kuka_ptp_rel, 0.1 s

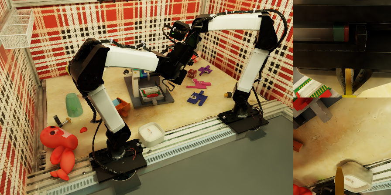R joints 45 84 77 -66 -18 91, 186 -43 196, -2 43 -90, -69 -66 -29, 5. L joints -81 73 52 -21 -40 -7, 161 -18 215, 71 -48 -51, -67 -66 -32, 30. Camera -517 394 640, 75 -32 -58, -39 -92 0

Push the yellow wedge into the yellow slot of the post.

R: GRIP(0.0)
L: PTP_REL {A1 -0.07, A2 0.02, A3 0.01, A4 -0.06, A5 0.00, A6 -0.03}
L: GRIP(29.3)
